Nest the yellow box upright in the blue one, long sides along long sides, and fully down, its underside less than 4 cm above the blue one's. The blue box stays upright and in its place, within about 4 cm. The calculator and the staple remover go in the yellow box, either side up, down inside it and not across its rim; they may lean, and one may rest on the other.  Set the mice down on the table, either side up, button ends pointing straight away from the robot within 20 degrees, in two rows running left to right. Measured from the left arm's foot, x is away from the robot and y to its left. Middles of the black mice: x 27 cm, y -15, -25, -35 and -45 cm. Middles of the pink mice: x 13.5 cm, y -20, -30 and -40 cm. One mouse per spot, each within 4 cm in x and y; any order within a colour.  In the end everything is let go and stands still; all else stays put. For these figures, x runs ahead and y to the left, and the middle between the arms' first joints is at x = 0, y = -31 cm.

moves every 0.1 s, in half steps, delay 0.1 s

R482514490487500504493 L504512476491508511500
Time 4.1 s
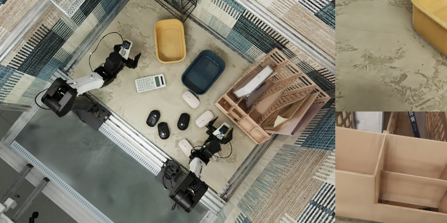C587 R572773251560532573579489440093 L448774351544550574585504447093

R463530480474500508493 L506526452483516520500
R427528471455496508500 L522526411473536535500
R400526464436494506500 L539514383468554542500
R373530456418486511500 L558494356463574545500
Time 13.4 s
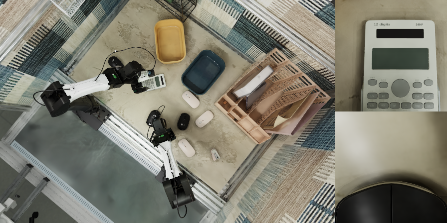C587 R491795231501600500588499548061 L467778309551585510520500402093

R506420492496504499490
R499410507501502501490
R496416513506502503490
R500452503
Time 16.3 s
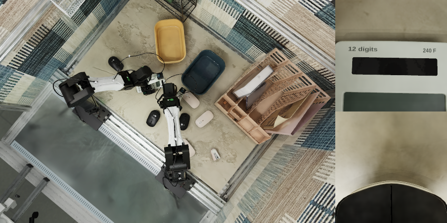C587 R500787272501600500582499442061 L476795310551585511521500402093

R503556489494504500490 L504500501500500500472
R502546490 L504500501500500500475
R502540487494502500514 L504500501500502500485
R503536483492502500514 L503500500500502500485
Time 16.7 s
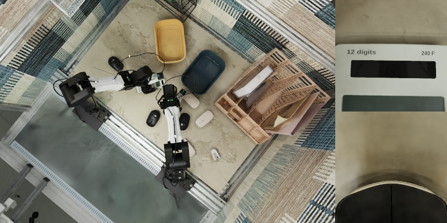C587 R500793271501600499580499440062 L477795310551585511521500402079

R503514480489500500511 L496490499499500504485
R504496476487500498500 L490480496497500506490
R504456476487500498512 L487450496499500507490
R503416483493500499512 L485418493
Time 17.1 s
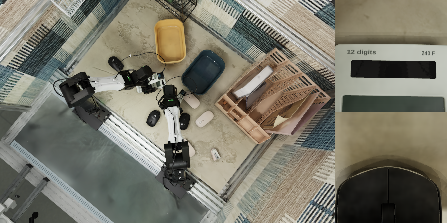C587 R500792270501600496580497440076 L477795310550586510521499402079

R510398487500496500507 L489386497
R519394482503490500500 L500362500503500494490
R546432452501478501500 L507388501503502492490
R567470429500466500500 L507422499501502493490
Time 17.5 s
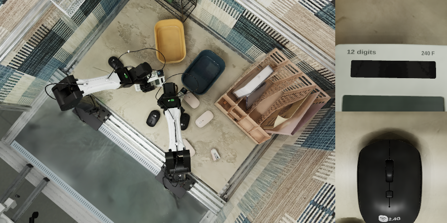C587 R502777270500600500581499441085 L477780310550586511521500402079

R584500406496456499500 L497464494
R583512402496448499500 L496478493
R560508433499452499500 L500478494
R540502455500458500500 L504474499501502493490
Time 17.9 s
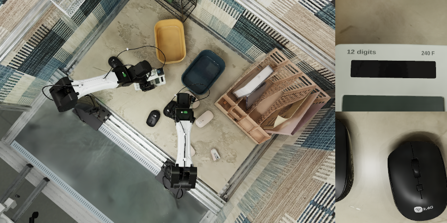C587 R515774256500600498588499453085 L477776310549587510521500402079

R517504480500468500500 L507472499501502493490
R504510487497478500500 L507472499503502492490
R500514489497486500500 L508472500503502492490
R500514489497490500500 L507476499501502493490
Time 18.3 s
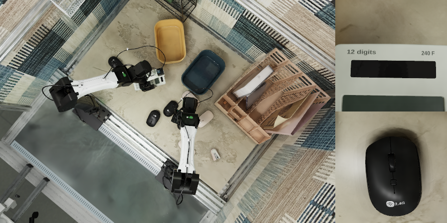C587 R518773254501600500593499464085 L477775310549587510521500402079

R500514489497492500500 L506484500
R499512490497494500500 L504494499
R499508493
hold
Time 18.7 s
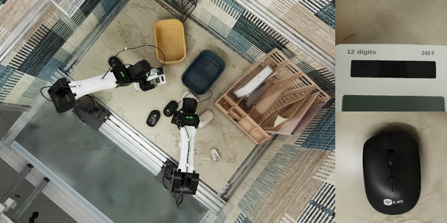C587 R518774252500600498594499466085 L478772310551585511521500402079

hold
hold
hold
hold
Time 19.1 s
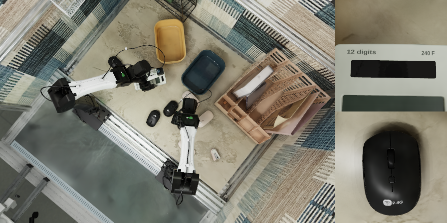C587 R518774252500600498595499467085 L478772310551585511521499402079

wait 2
R501532510503500500500 L493504515496490510490
R503562520506498500500 L488504531493478518490
R503588514503496500500 L502506576490450527490
R503598514 L510516616488424531490
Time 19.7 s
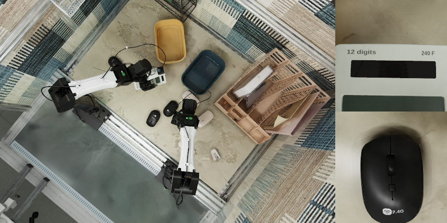C587 R518779252501600500595499468085 L479770311549586510524498403079

R501584510497496500500 L514526651491396534490
R503566509 L510530661494382534490
R503546511 L508528663501374527490
R503542506 L503528663508368523490
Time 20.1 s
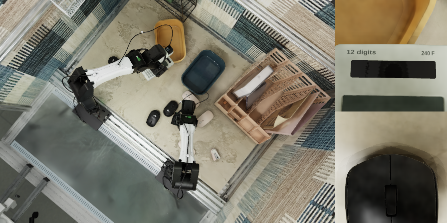C587 R518790252501600499595499469085 L488770333533591524562498422079

R501540501496500501500 L501526670514368517490
R501538499494500500500 L503522674520366514490
R501532499493500501484 L504530658527384496490
R501528496494500500484 L496542633533402485490
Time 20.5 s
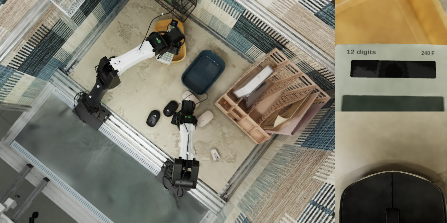C587 R518794252501600499595499470082 L500769360515589544595498470079

R501524493493500501467 L464592572517432500490
R502520490492500500475 L464620544507452510490
R500508486490500501485 L467628527501468516490
R499496482487500501485 L470624521498478518490
